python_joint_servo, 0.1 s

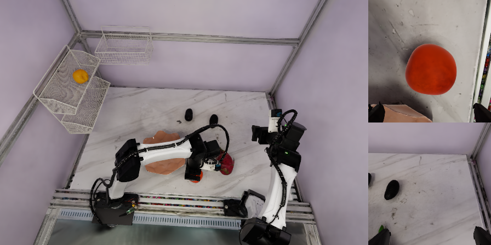R joints -24 50 55 -39 -24 -15, 286 -349 273, 85 7 -51, 8 -100 0, 88. L joints -69 115 100 -75 0 27, 141 -53 105, 0 1 -100, -99 10 0, 91. Camera -182 -20 975, 56 2 -83, 5 -100 1
right.servo_j([-0.422, 0.874, 0.958, -0.674, -0.420, -0.264])
right.gripper.move(0.088)
left.servo_j([-1.204, 2.006, 1.740, -1.301, -0.002, 0.473])
left.gripper.move(0.091)

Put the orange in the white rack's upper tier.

right.gripper.move(0.089)
left.servo_j([-1.219, 2.034, 1.702, -1.231, -0.003, 0.457])
left.gripper.move(0.093)
